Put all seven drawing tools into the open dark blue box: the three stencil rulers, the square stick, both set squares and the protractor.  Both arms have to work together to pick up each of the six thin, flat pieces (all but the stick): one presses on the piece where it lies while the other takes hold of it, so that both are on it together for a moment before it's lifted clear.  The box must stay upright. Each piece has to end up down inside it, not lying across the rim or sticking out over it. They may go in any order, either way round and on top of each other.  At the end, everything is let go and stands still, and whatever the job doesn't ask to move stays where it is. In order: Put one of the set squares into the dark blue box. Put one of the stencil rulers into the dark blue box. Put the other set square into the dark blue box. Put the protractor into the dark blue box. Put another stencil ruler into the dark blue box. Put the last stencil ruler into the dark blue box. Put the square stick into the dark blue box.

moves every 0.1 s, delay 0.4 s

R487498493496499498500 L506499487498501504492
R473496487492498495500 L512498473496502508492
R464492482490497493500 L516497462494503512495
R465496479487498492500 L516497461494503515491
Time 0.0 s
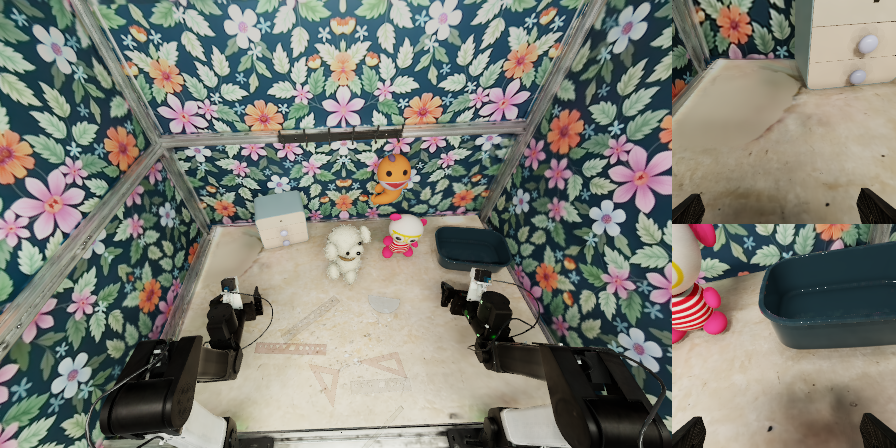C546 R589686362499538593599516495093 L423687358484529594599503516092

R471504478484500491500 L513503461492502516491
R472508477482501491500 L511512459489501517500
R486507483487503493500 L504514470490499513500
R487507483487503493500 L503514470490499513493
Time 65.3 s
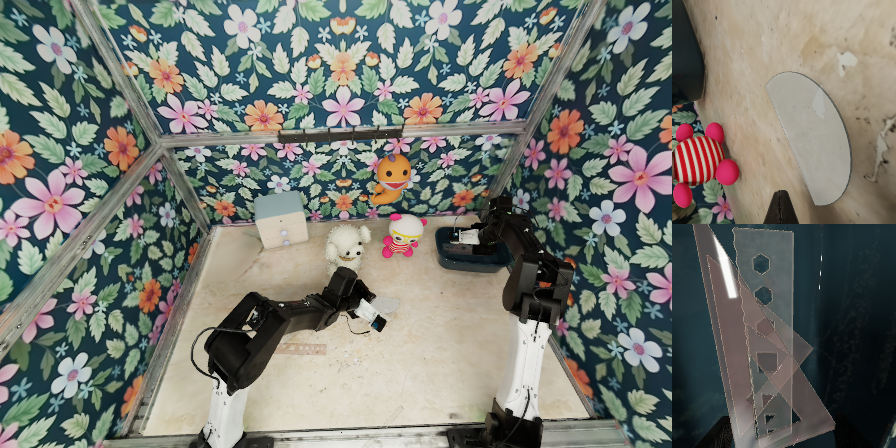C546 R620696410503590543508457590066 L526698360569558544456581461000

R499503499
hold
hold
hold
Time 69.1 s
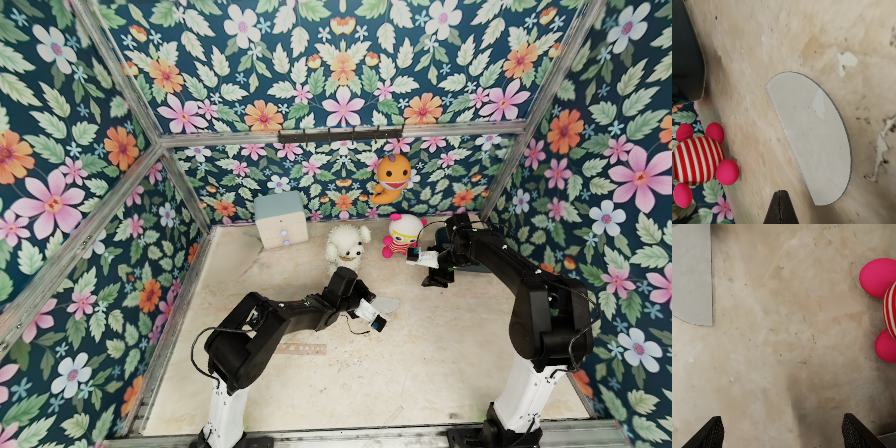C546 R563686371461590521516484597071 L526698360569558544456581461000

R464488488502500514500
R461491484500500514500
R465488488501499513500
R470488492501500512500
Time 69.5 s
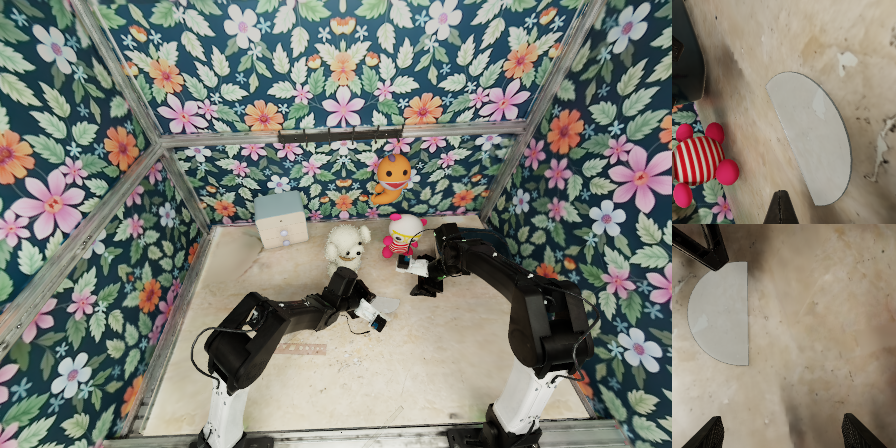C546 R554689365453587517517490598071 L526698360569558544456581461000

R475489495501501511500
R477490494500501510500
R478490494500500509500
R481489495501500508500
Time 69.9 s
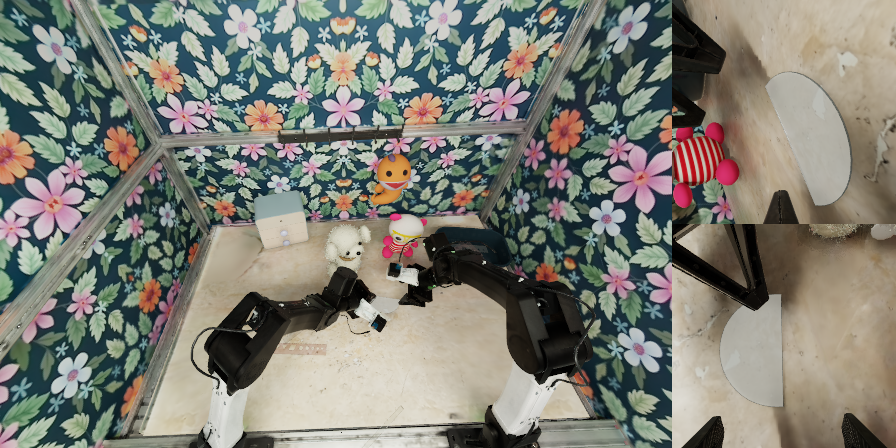C546 R545693359447584513517496598071 L526698360569558544456581461000

R484490496501500508500
R486490497500500507500
R486489497500500507500
R486490497500499507500
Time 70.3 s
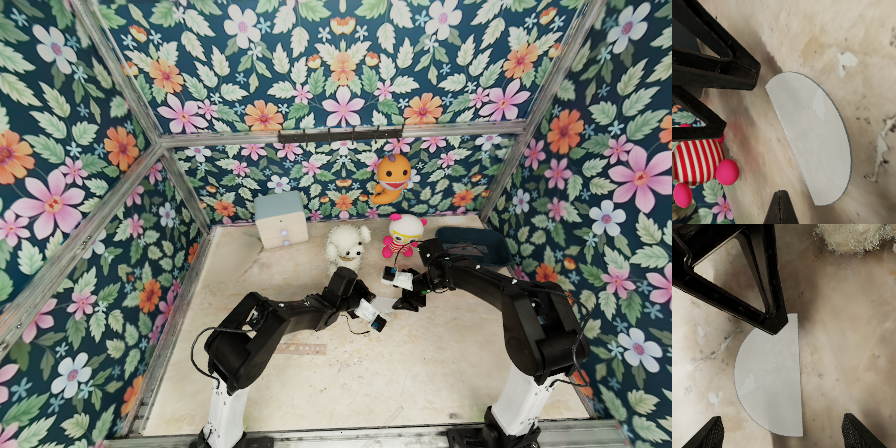C546 R540695356443582511518499598071 L526698360569558544456581461000

R486492495500499507500
R488492496500499506500
R490491497500499506500
R491490499500499505500
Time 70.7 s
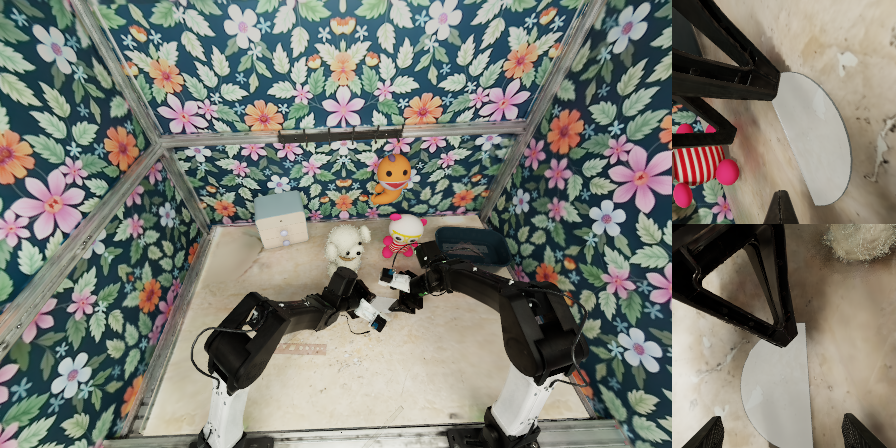C546 R538696355441580511518500598071 L526698360569558544456581461000

R492490499500500505500
R493490499500500505500
R493490498500499504500
R494491498500499504500
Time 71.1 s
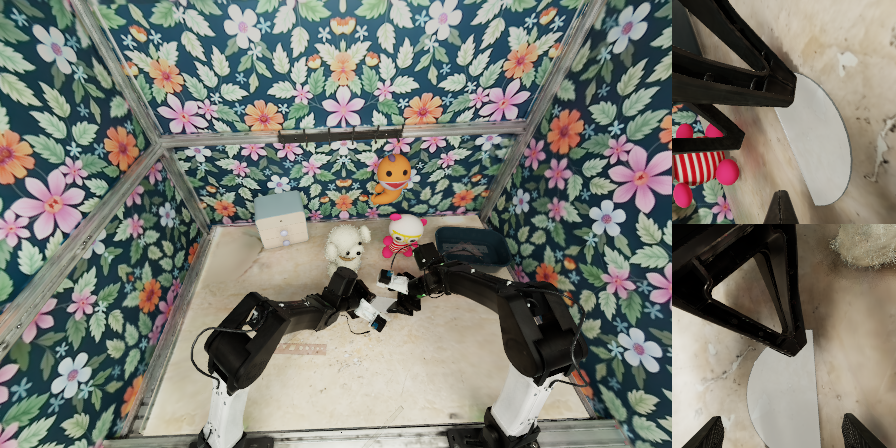C546 R536697354440579510518501598071 L526698360569558544456581461000

R496492499
R498493500
R499494500
R500495501
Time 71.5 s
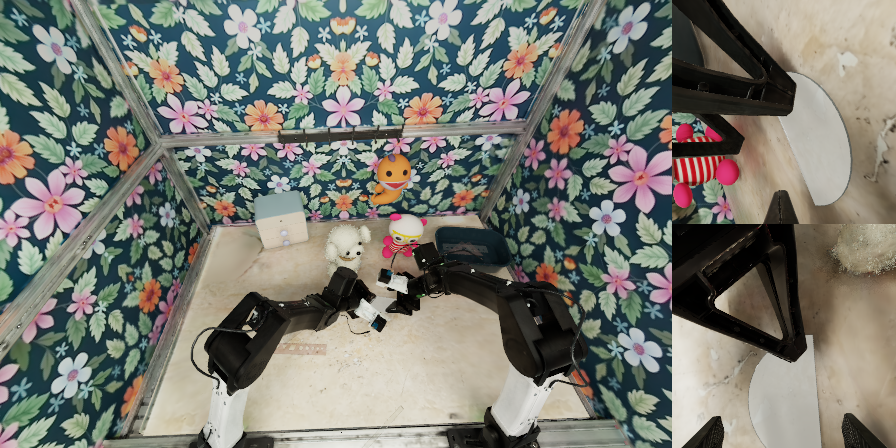C546 R535696354438578510518502598071 L526698360569558544456581461000

R501495501
R501497501
hold
hold
